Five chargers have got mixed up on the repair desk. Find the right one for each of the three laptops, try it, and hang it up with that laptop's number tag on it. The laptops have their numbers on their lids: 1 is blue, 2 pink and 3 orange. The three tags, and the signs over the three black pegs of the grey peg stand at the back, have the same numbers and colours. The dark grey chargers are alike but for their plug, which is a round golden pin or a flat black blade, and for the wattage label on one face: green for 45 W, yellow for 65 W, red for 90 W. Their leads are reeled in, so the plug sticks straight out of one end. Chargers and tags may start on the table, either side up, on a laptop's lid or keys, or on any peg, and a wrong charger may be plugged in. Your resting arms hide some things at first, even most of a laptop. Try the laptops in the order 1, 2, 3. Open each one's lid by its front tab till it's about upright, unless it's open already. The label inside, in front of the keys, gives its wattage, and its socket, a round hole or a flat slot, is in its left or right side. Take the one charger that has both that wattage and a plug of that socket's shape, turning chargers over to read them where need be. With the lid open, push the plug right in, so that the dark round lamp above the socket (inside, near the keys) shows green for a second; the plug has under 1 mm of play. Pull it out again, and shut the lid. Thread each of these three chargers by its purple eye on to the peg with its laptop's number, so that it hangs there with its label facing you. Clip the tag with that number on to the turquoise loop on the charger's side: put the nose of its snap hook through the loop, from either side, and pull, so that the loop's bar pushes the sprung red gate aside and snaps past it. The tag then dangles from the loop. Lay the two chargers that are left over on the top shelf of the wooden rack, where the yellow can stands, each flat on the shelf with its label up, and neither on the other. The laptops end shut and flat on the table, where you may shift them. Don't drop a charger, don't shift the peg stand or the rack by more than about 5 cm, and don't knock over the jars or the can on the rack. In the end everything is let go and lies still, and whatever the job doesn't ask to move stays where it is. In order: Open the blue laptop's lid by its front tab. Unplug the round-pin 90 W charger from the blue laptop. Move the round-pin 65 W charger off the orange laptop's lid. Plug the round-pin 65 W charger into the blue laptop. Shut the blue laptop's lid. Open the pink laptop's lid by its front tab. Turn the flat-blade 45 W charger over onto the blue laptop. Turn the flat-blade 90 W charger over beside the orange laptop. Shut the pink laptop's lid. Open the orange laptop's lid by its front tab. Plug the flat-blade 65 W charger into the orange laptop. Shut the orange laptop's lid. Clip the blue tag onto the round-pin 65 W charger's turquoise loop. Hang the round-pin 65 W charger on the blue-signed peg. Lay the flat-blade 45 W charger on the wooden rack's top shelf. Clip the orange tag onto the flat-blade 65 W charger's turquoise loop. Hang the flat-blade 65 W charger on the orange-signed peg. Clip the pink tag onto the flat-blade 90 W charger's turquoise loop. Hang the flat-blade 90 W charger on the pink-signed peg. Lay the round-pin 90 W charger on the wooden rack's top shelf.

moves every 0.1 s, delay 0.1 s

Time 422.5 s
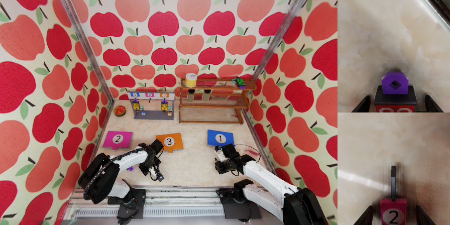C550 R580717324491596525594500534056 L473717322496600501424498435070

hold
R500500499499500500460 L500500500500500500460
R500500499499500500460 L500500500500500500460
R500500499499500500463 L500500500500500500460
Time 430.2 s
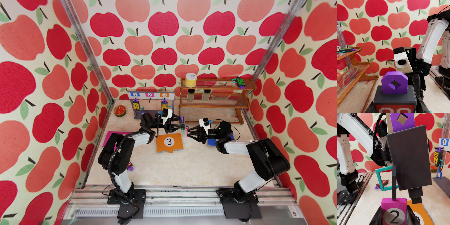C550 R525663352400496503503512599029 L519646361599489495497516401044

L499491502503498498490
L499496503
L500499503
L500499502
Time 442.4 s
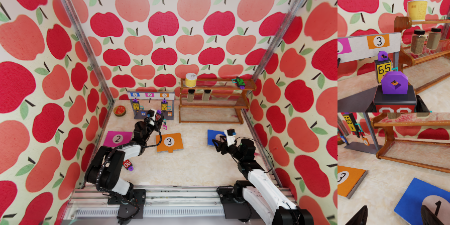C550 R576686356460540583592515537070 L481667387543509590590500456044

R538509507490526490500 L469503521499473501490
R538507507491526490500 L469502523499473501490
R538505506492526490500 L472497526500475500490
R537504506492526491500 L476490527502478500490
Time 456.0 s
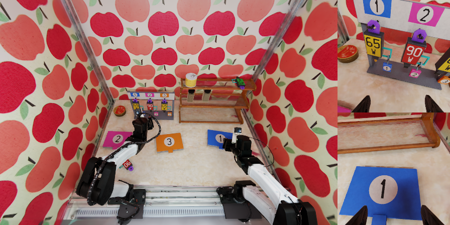C550 R596692358509557582599500489070 L456673383492539592598487514070

L482539457477489496500
L483535461480490497500
L481535459479489497500
L480535456477489496500
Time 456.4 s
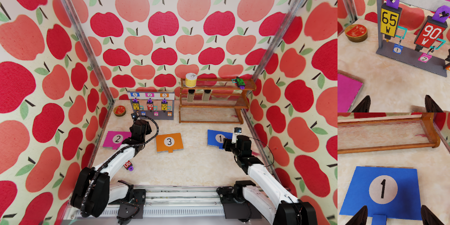C550 R596692358509557582599500489070 L453678374488553584596483524070

L481531461480490497500
L481528459480490496500
L481528457479489495500
L483523463482491496500
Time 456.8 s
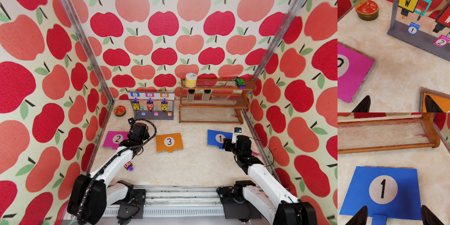C550 R596692358509557582599500489070 L450685363485567573592483535070

L483523460481490495500
L483523458479490494500
L485519463482491495500
L485520460481491495500
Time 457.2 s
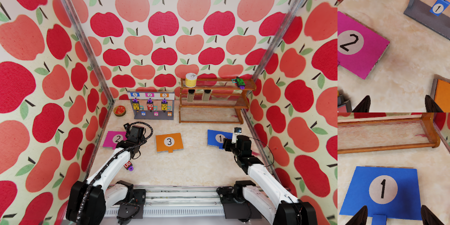C550 R596692358509557582599500489070 L446690353483579559588484546070

L485521456480490494500
L486518462482492495500
L486519458481491495500
L487520456480491494500
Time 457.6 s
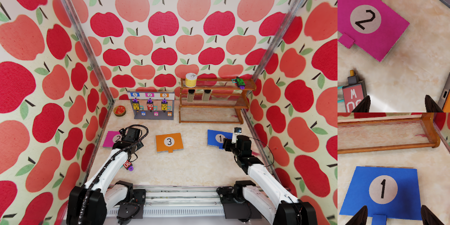C550 R596692358509557582599500489070 L442694343484588545582487555070

L488518460482492495500
L489518461482493495500
L491518463483494496500
L491517464484495496500
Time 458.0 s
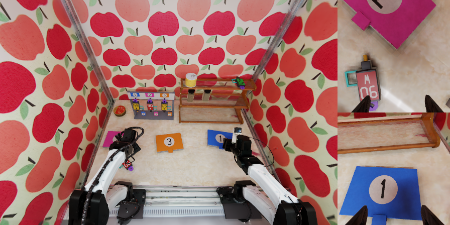C550 R596692358509557582599500489070 L439697334486594531576490564070

L492517466485496497500
L493516468486496498500
L495516470486498498500
L495516471487498498500
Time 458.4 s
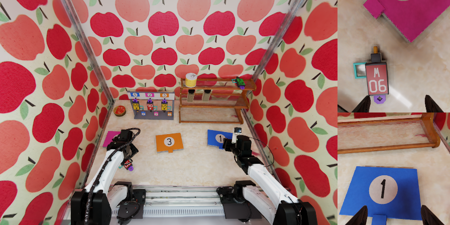C550 R596692358509557582599500489070 L437699331488596525572491568070

L495515472487498499500
L496515472487499499500
L496515473488500499500
L496514474488500499500
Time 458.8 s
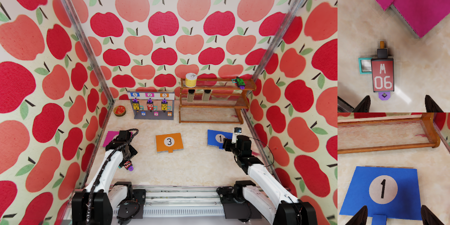C550 R596692358509557582599500489070 L436700328490597521570492571070

L497513477489500500500
L498511480491501500500
L499511481491501500500
L499511482491501500500
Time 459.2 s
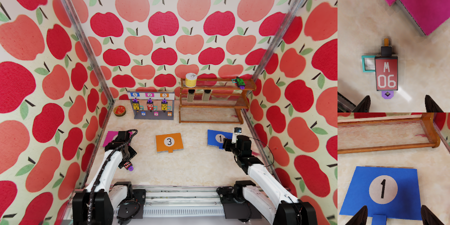C550 R596692358509557582599500489070 L436700326491598518569493572070

L499511482491501500500
L499509484493501500500
L499505489495501500500
L499502494
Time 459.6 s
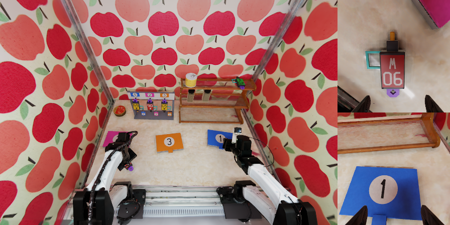C550 R596692358509557582599500489070 L435703322491599511570498572070

hold
hold
hold
hold
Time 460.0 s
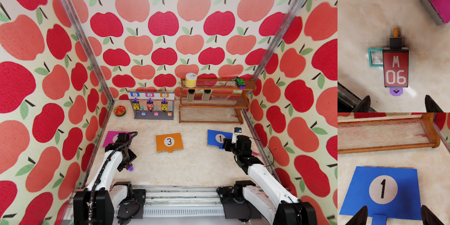C550 R596692358509557582599500489070 L435703321491599510570499571070

L499509502
L497518503
L498517503
L498516507
L498514511504500500500
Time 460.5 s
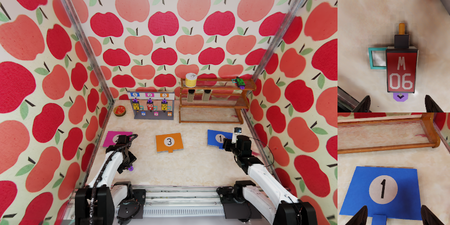C550 R596692358509557582599500489070 L435708320491599508570501571070

L497515511503500500500
L498514510503500500500
L498510511504500500500
L499507510504500500500
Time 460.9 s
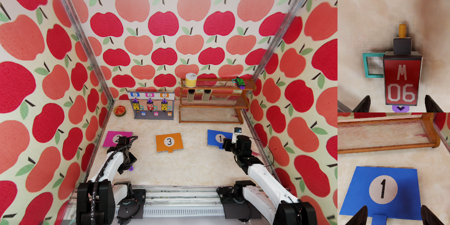C550 R596692358509557582599500489070 L434713320491599508570500572070

L498507509503500501500
L498508508
L498509507
L498508507
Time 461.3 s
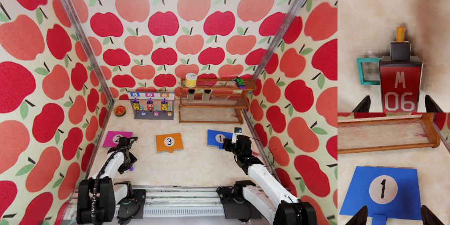C550 R596692358509557582599500489070 L434715321491599508570500572070

L498504508503500501500
L498502507503500500500
L498500506
L499501505
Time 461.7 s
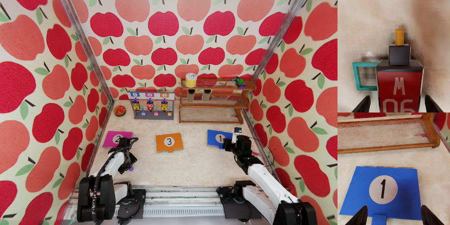C550 R596692358509557582599500489070 L434716321491599509570500572070

L500501505
L500501504
L500500503
L500500502
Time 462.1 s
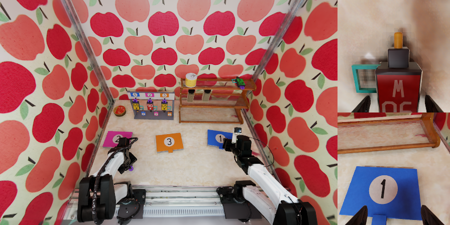C550 R596692358509557582599500489070 L433717322491599510570499572070

hold
hold
hold
L500500500500500501460
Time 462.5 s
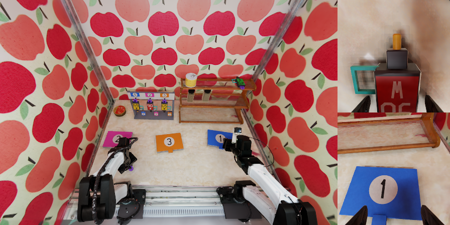C550 R596692358509557582599500489070 L433717323491599511570498572070

L500500500500500500460
L500500500500500500460
L500500500500500501460
L500500500500500501460
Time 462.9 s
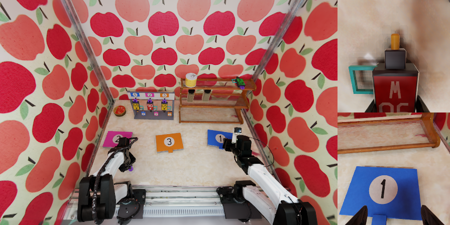C550 R596692358509557582599500489070 L433717323491599511570498572045

L500500500500500501460
hold
hold
hold
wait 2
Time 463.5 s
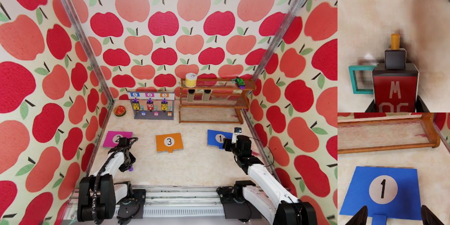C550 R596692358509557582599500489070 L433717323491599511570498571045

hold
L499490500
L499480500
L508467503500502500490
L517456509501504500490
L529462514502507500490
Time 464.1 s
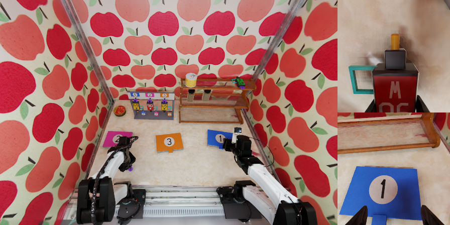C550 R596692358509557582599500489070 L436710324491599511572499569045

L535474512500507500490
L538484509498506500490
L525490507
L526488511500502500490
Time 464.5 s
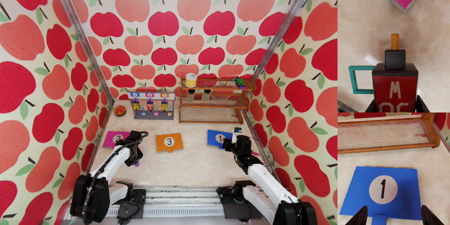C550 R596692358509557582599500489070 L447705327493599511580499560045

L529487514502503500490
L538486518502506500490
L529487516502504499490
L528487516502503499490
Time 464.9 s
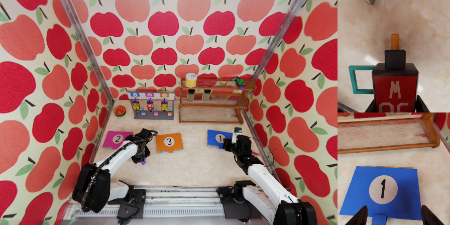C550 R596692358509557582599500489070 L458703331493599511585500553045

L531487516502505499490
L539486518502507499490
L531488515502506499490
L530488515501505499490
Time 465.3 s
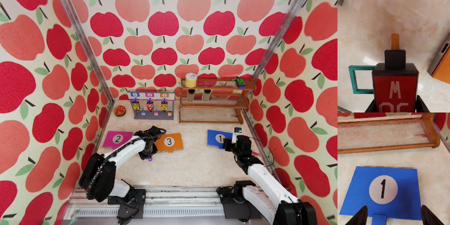C550 R596692358509557582599500489070 L469701336495599512588499547045

L533488515501506500490
L540487518501508500490
L531489514501506499490
L529490512501506499490
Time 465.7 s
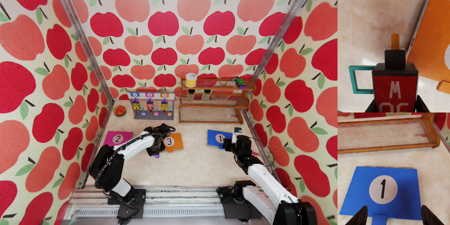C550 R596692358509557582599500489070 L480700340496599513592499539045

L531491511501507500490
L541491513501510500490
L532492510501508499490
L531494509500508500490
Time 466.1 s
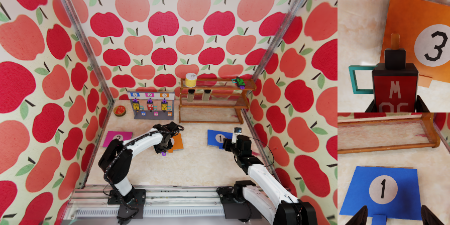C550 R596692358509557582599500489070 L489699343497599514595499532045

L532495508500510500490
L542496511500513500490
L533496507501511499490
L532497505500511500490
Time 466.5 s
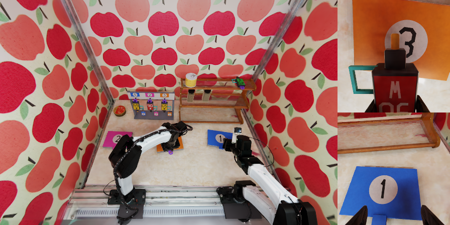C550 R596692358509557582599500489070 L500700346498599514597499523045

L534498505500512500490
L543499507500515499490
L533499504500513499490
L532500502500513499490
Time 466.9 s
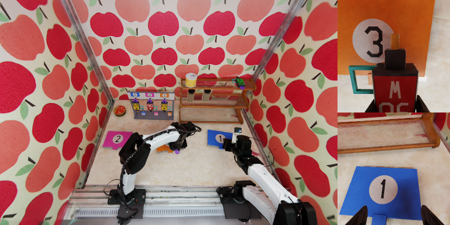C550 R596692358509557582599500489070 L511701347499599514599499512045

L536501502500514499490
L545503503500516499490
L536503501500514499490
L534503499499514499490
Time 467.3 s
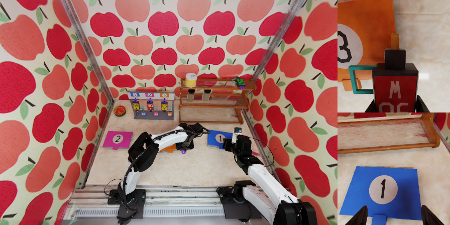C550 R596692358509557582599500489070 L522703348501599515600499500045

L534503500499514499490
L538503503499515498490
L533503501499513499490
L525506498498511500490
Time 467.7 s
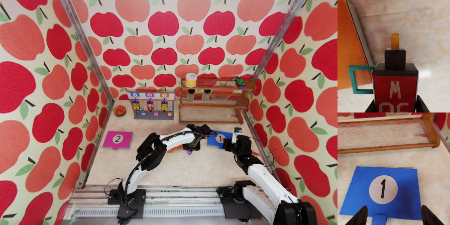C550 R596692358509557582599500489070 L532706349503599516599499488045

L518508498498509500490
L513509499498507499490
L511508500499506499490
L513505501499505498490
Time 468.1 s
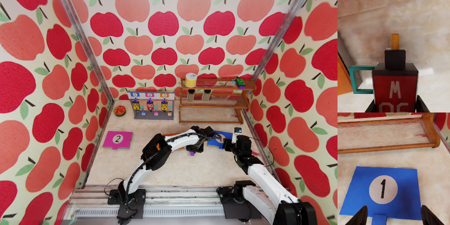C550 R596692358509557582599500489070 L536710349502599514598500481045

L512502501500505497490
L511502502500504497490
L510502502500503497490
L508505502500503497490
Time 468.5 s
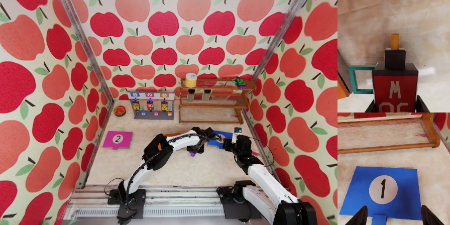C550 R596692358509557582599500489070 L538712349503599514598500479045

L507507501499503498490
L506507500499502498490
L504506500
L504504499
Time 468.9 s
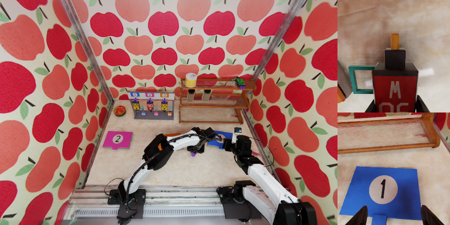C550 R596692358509557582599500489070 L539713349504599515598499479045

L503503499
L503503499
L503503499
L503503499
L502502499
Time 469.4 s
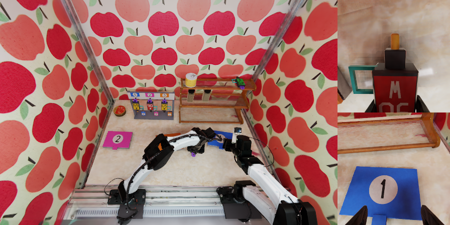C550 R596692358509557582599500489070 L539713349505599514598499478045

hold
L501498501
L501498501
L501498501
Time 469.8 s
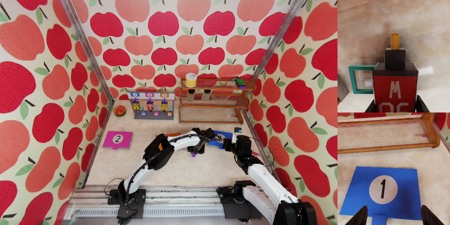C550 R596692358509557582599500489070 L539714349505599513597498477045

L501498501
L501498501
L501498501
L501498501
L501498501
L501500501
L501501501
L501504501
L501507501
L500508500
L499510500
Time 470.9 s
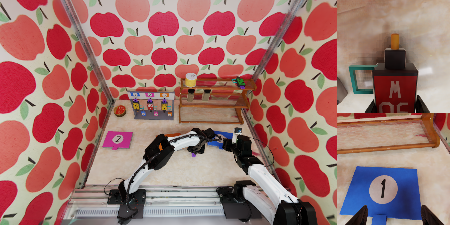C550 R596692358509557582599500489070 L540714349506599514597497477045

L497511499
L496511498
L495510497
L495509497499501502522
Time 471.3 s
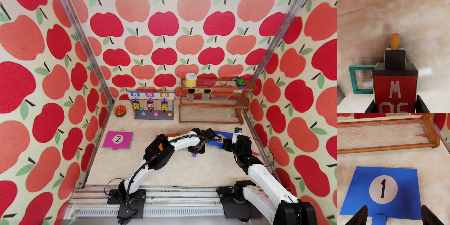C550 R596692358509557582599500489070 L541715350507599514597497477045

L495508497499501502522
L496506498499501502520
L497504498
L497504499
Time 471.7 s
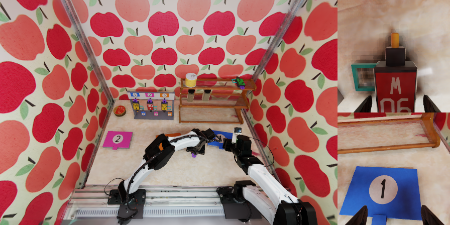C550 R596692358509557582599500489070 L540716349506599514597497476065

L497504499
L497503499
L498503498
L499501499
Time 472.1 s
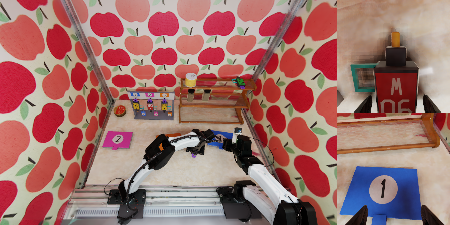C550 R596692358509557582599500489070 L540717349506599514597498476065

hold
hold
hold
hold
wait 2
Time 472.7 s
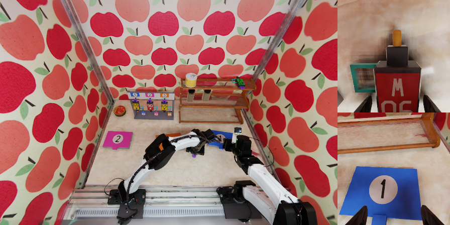C550 R596692358509557582599500489070 L540717349505599513597498476065

hold
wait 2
R489504496 L501493500
R478507493501501500500 L501486499
R467510488 L500478499
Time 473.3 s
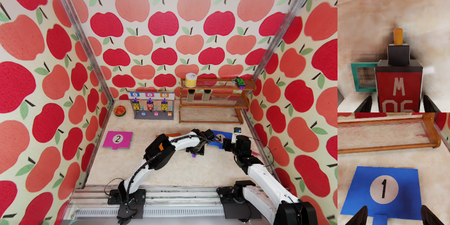C550 R594692358508557582600500490070 L539717349504599513597499476065

R467512484501506500500 L500469499
R473510485502510500500 L500465498
R476511484502512499500 L492461499502497497500
R479511484502514499500 L484458499502494496500
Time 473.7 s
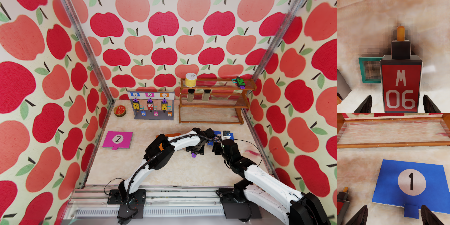C550 R578694354502556583600501496070 L538714348502599511597501476065

R480509485503514498500 L479456500503493495500
R479503488505514499500 L469459500502490495500
R477497491507513500500 L461464503502487496500
R475495491508513501500 L456469503501486496500
